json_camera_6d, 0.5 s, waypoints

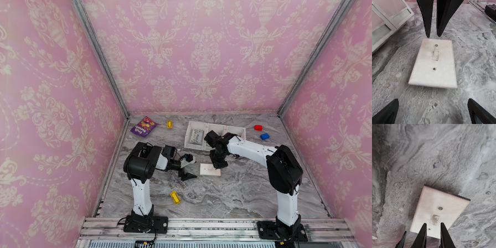R 162 227 899, -6 62 78, 25 76 -59, 16. L 49 256 930, 93 25 29, 1 73 -68, 87. Camera 897, -3 -65 -76
{"right": {"position": [0.162, 0.227, 0.899], "rotation": [0.966, -0.164, 0.201, 0.253, 0.765, -0.592], "gripper": 0.016}, "left": {"position": [0.049, 0.256, 0.930], "rotation": [0.378, -0.633, -0.675, 0.013, 0.733, -0.680], "gripper": 0.087}}

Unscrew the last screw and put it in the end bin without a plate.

{"right": {"position": [0.167, 0.232, 0.899], "rotation": [0.965, -0.199, 0.169, 0.261, 0.756, -0.601], "gripper": 0.016}, "left": {"position": [0.048, 0.252, 0.925], "rotation": [0.341, -0.633, -0.695, 0.012, 0.742, -0.670], "gripper": 0.088}}
